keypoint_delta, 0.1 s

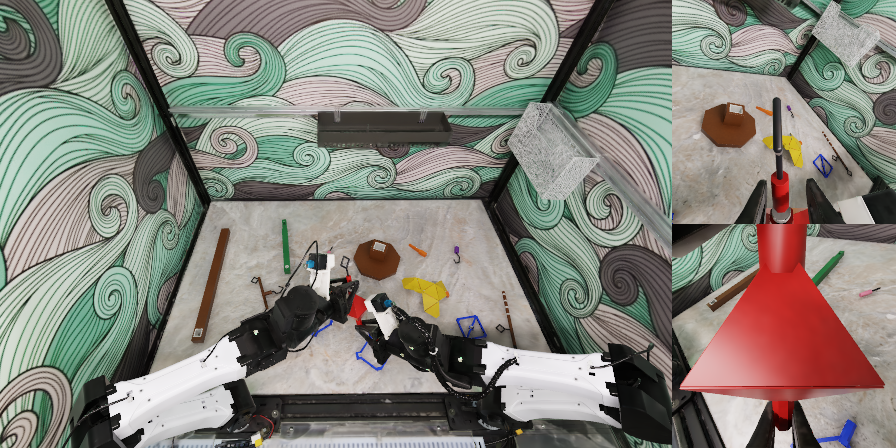R 66 720 294, -73 44 52, 65 23 72, 12. L 34 614 351, 65 25 72, 73 -46 -50, 31. Camera 876, 0 76 65, 100 -1 0

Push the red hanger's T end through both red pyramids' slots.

R500500500508502509492496491 L500500500503497498496502503
